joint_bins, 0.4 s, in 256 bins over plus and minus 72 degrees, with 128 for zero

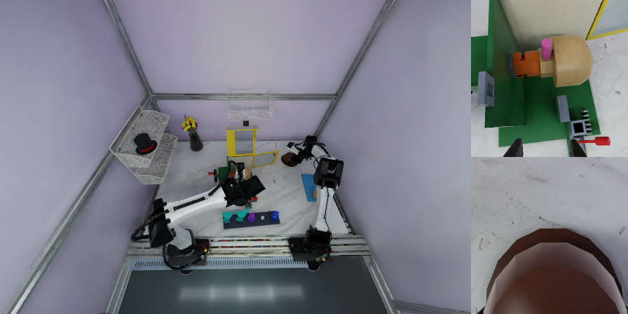R joints -12 142 118 -50 -30 -58, 545 -338 26, 34 43 -84, 77 -64 -1, 76. L joints -65 85 78 -58 -40 -54, 239 50 228, 71 -2 -70, -2 -100 0, 33. Camera -126 80 892, 62 -2 -78, -2 -100 1

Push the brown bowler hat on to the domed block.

127 125 129 124 128 127 93 128 128 128 128 128 128 92
